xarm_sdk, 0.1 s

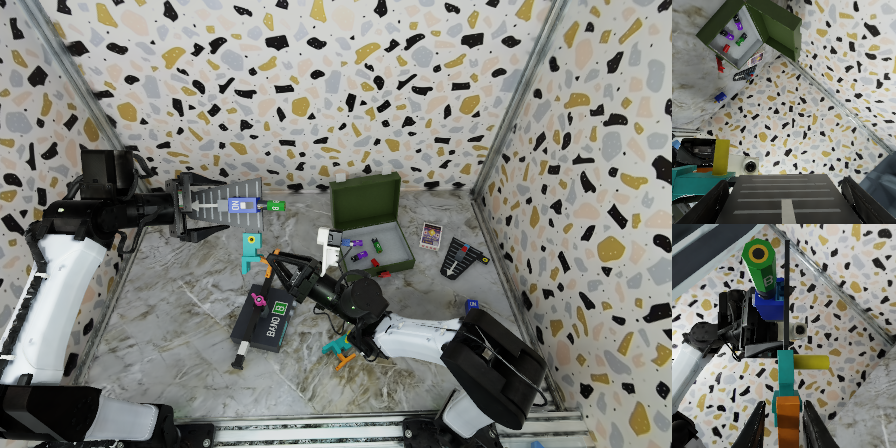R 258 52 333, 44 82 36, 72 -8 -69, 27. L 337 157 399, 43 -81 -40, 71 3 70, 77. Camera -119 -55 884, 64 -2 -77, -3 -100 0
right.set_servo_cartesian([257.7, 51.7, 332.9, -62.7, -38.6, -45.8])
right.set_gripper_position(250)
left.set_servo_cartesian([336.9, 157.4, 399.3, 119.7, 36.4, 46.6])
left.set_gripper_position(703)

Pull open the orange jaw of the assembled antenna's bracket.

right.set_servo_cartesian([262.3, 49.8, 331.1, -63.1, -38.3, -47.0])
right.set_gripper_position(256)
left.set_gripper_position(325)
